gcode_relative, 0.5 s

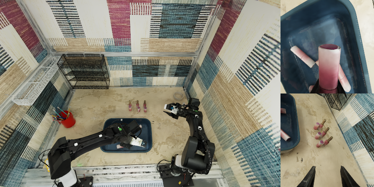R 336 -307 206, 64 64 -42, 75 -41 51, 44. L 182 -45 110, 18 -22 -96, -87 43 -26, 24. Camera -116 -48 911, 65 -10 -75, -14 -99 2

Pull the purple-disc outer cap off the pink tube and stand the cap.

T1 G91 G1 X-36.9 Y52.5 Z13.7 A2.1 B-4.3 C10.2 S44.0
T2 G91 G1 X-12.2 Y28.0 Z25.1 A-9.2 B-11.5 C5.5 S0.0
